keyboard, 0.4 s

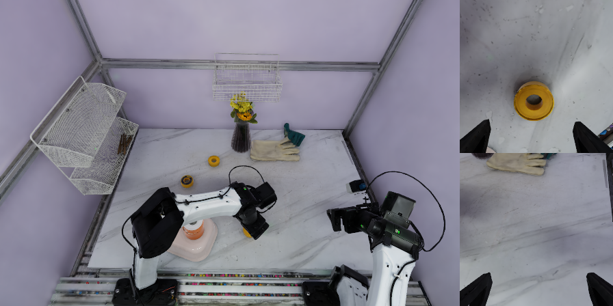R 373 690 342, -11 71 69, 99 0 16, 95. L 77 809 349, 15 98 13, 66 -1 -76, 81. Camera 880, 0 76 65, 100 0 0

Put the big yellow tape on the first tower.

L> d3 f37 w1 x1
